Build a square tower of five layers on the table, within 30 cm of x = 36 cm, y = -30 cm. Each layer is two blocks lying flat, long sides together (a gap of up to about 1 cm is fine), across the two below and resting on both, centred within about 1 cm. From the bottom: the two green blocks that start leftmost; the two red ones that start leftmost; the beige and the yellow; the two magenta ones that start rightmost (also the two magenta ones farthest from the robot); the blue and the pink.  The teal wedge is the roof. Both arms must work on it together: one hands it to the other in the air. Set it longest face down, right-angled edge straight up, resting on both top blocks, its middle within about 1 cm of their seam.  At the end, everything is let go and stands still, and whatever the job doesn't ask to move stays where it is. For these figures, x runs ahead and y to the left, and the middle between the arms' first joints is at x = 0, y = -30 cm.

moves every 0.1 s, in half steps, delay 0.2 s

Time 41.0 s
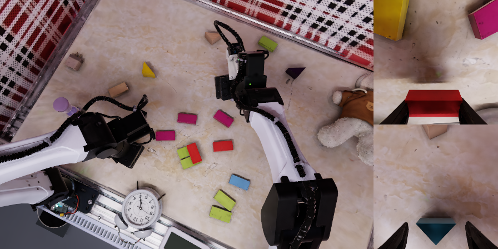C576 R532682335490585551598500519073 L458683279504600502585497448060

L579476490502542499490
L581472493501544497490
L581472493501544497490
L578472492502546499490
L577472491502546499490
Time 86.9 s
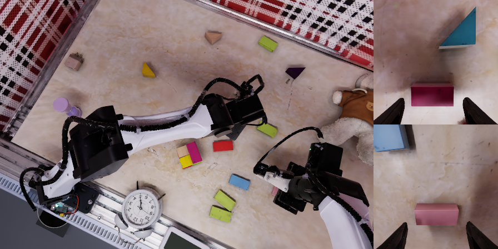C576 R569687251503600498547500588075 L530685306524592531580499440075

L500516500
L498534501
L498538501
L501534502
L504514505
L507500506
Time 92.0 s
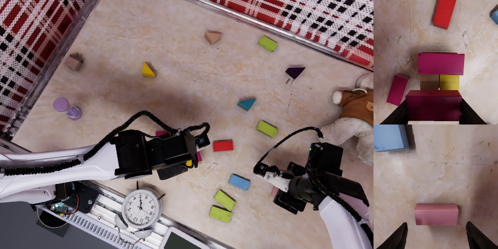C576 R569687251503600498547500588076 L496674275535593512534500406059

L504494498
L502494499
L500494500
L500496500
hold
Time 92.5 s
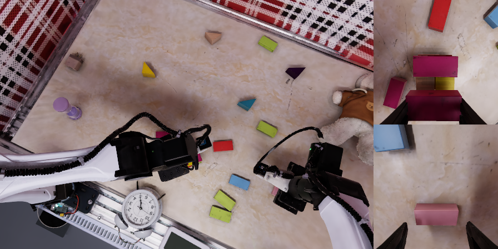C576 R569687251503600498547500588076 L497674274536592512533499406059

hold
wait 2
R500518500 L503518501
R501534497 L505536502500504500490
R500540496 L505536502
R498538490 L506530504
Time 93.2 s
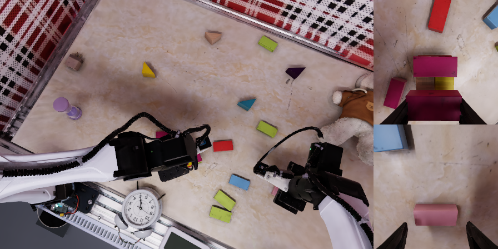C576 R570688252503600499547499588076 L497675274538592512533499406059

R498524492 L516520510
R497514495 L522516519501500502504
R498510492 L518514516
R497510488 L517506514501500502490
R496510486 L515502513
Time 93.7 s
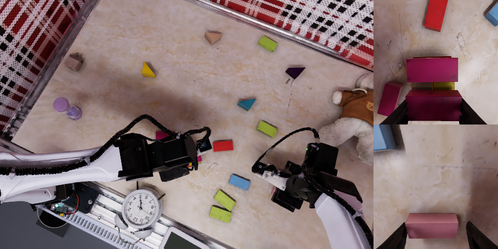C576 R570691253504600500547498588076 L498679274537592511530499405059

R496510486 L513506514
R497508488496500502476 L512510512500496500504
R499504494498500501476 L510512513
R498472496500500500486 L508512512498496501490
R499442498500500500493 L505510511
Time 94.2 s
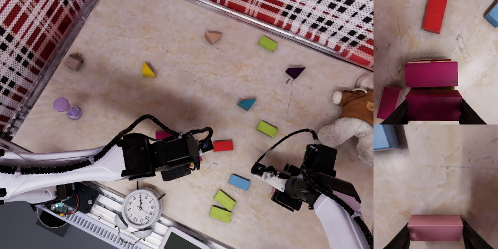C576 R569692252503600499547499588059 L499678274538592511529499404059

R499430498500500500493 L505510511
R483430510502506499493 L503512512499496503520
R465442514502510499490 L503512512499496503520
R441460516500518500490 L502478510499496503515
R426466521500522500504 L503442505
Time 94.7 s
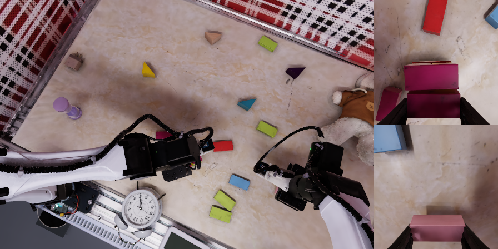C576 R568685252503600499549500587059 L499680275538592511530499405077

R446470521502522499490 L503438503
R446466525504526498493 L487434501
R440464528504530498493 L471436498
R425462533502530499493 L445450501
R419462535502532499490 L428466502
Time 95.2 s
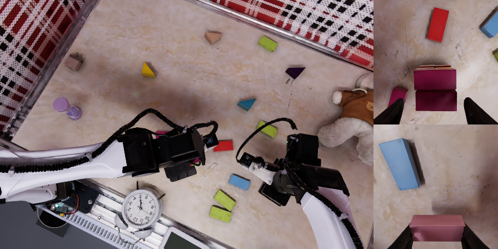C576 R556682256503600498557500582059 L500672276538592511531499405077

R422466532500536500490 L411490504
R422470527497538499490 L401514500499500507500
R422470527497538499490 L404520498499502507500
R421468530499536498490 L409518498498502505500
R421468530500536500490 L411514499
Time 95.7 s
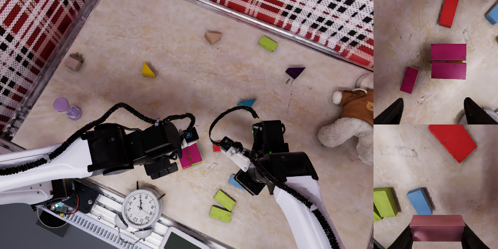C576 R539677263502600498569500573059 L486669278538592512533499406077

R422466527500536500490 L413514498
R422468527499536498490 L413516498
R420468528499536498490 L412518497500504504500
R420470528499536498490 L412518495498504505500
R422472527499536498490 L411520493498506505500
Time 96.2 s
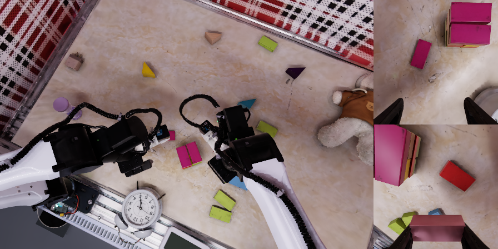C576 R523673270502600498580500560059 L470671280538591513535499406077

R421472525499534498490 L421518492497506503500
R427474523499532498490 L435518488497508503500
R448478515499526498490 L458516484495510504500
R457484511499524498490 L475512483495510504500
R462488509499522498504 L485510483495508504500
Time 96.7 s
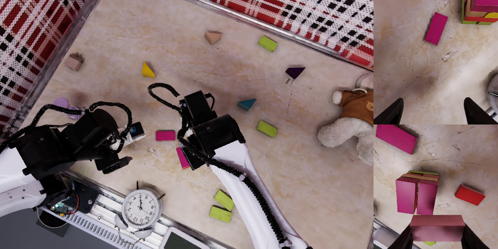C576 R507670277501600498589500546059 L457672281539591515536500407077

R461490511499518498500 L488510484495506504500
R463492511501514497490 L489508485495504504500
R475492507501510497490 L490508487
R485498505502508499504 L492506488
R492502502 L494504492
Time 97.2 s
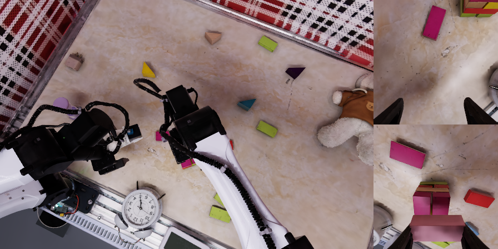C576 R501670279501600496593500537059 L456673280538592513533499406077

R493506503502504499490 L498502496
R493512503
R493516503502500499504
R493518503
R491514504504500498490
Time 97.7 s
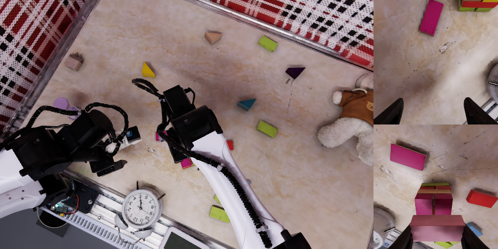C576 R501671279501600495594500535059 L455673279537592511533499406077

R492508506
R492502506504500500504
R491500504
R491500504504500500490
R493500503
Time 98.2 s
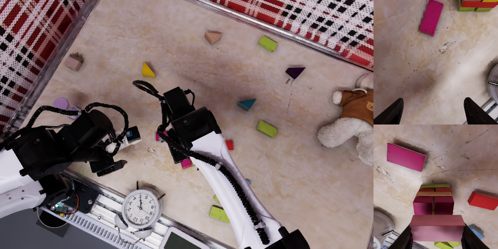C576 R501673279501600495594500534059 L455674279537592511533498406077

R495500503
R496498502
R499498503502500499504
R501498502500500500490
R501498502500500500493
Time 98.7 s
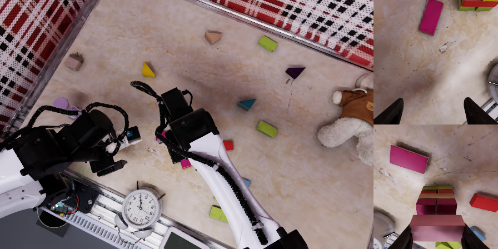C576 R499673279501600497594500534059 L455674279537592511533498406077

R500510500500500500493
R499522498500500500493
R499528498
R499524498
R497514503
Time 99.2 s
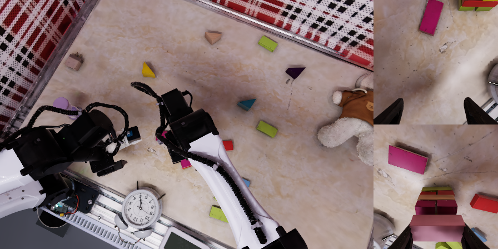C576 R500675278501600496594500534059 L455674279537592511533498406077

R497508503
R497504503
R498504501
R500504500
R500504500
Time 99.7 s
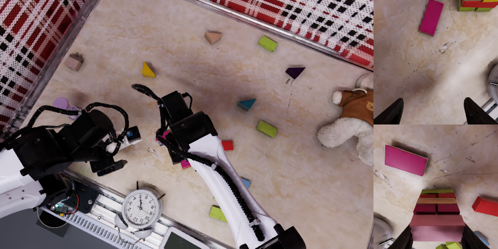C576 R499677279501600497594500534059 L455674279537592511533499406077

R500504500499500498520
R500504500499500498520
R500502500499500498514
hold
hold
hold
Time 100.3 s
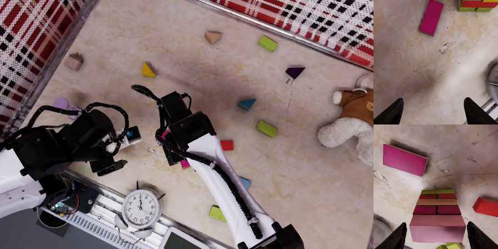C576 R499678279502600496594500534078 L455674279537592511533499406077

R500464500
R500432500
R508420494501504502500
R521424484498508501500
R548452460495520498500
R567458454498532501500
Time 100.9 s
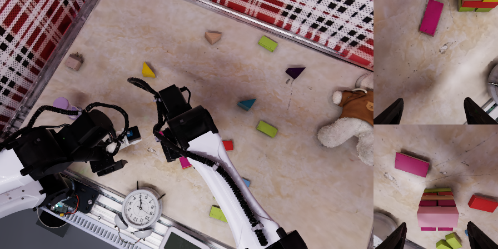C576 R499670280502600497594500534078 L455674279537592511533499406077

R578464450503540503500
R584472457506544504500
R575488467509544505494
R568500471509544505494
R565514474509542505500
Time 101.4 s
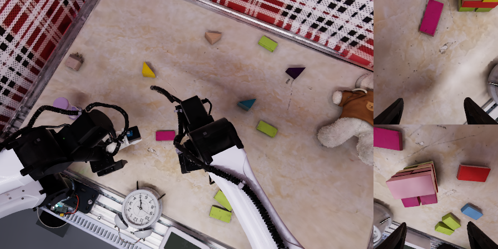C576 R513668269503600493599498513076 L455674279537592511533499406077

R562520476509540505500
R559524479511538504500
R557526480511538504500
R556526483513538505500
R554524484513536505500
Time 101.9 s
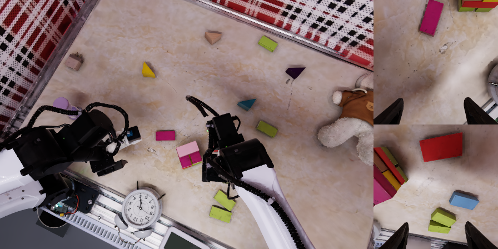C576 R526676261502599490599497489073 L455674279537592511533499406077

R537512494513526505500
R530510499513522505500
R526510499512518503500
R528510494511518504500
R524506495511516504500
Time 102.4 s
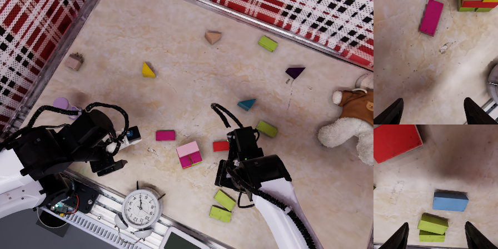C576 R535682257501600492596497472073 L455674279537592511533499406077

R518500501511514504500
R512500503511510504500
R509502505508508503500
R506506504508506503500
R506508504508506503500
